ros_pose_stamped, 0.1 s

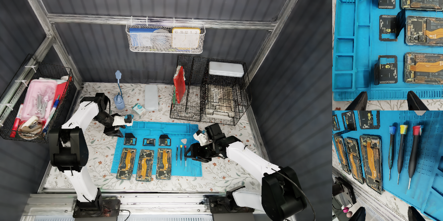R 207 -128 95, 4 64 -77, -4 -77 -64, 50. L 342 217 113, -7 -50 -87, -100 5 5, 50. Camera -95 23 932, 57 -4 -82, -3 -100 3
right_pose: {position: {x: 0.2071, y: -0.1284, z: 0.0947}, orientation: {x: -0.940, y: 0.027, z: -0.013, w: 0.340}}
right_gripper: {position: 0.0500}
left_pose: {position: {x: 0.3421, y: 0.2172, z: 0.1134}, orientation: {x: 0.669, y: -0.697, z: 0.161, w: 0.204}}
left_gripper: {position: 0.0498}

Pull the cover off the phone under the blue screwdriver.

finished: true
